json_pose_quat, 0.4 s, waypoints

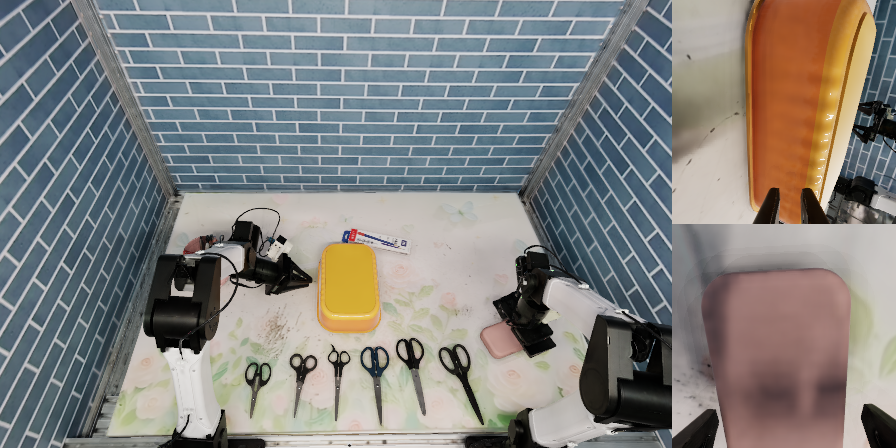R 251 -378 35, 3 -17 -99, -95 -30 2, 88. L 378 134 63, 5 -86 -51, 6 -50 86, 12. Camera -118 78 887, 64 -2 -77, -1 -100 2
{"right": {"position": [0.251, -0.378, 0.035], "rotation": [0.058, 0.804, -0.588, 0.064], "gripper": 0.088}, "left": {"position": [0.378, 0.134, 0.063], "rotation": [0.497, 0.867, 0.039, 0.009], "gripper": 0.012}}

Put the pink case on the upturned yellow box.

{"right": {"position": [0.254, -0.376, 0.020], "rotation": [0.051, 0.809, -0.582, 0.063]}, "left": {"position": [0.378, 0.134, 0.062], "rotation": [0.497, 0.867, 0.038, 0.009], "gripper": 0.011}}
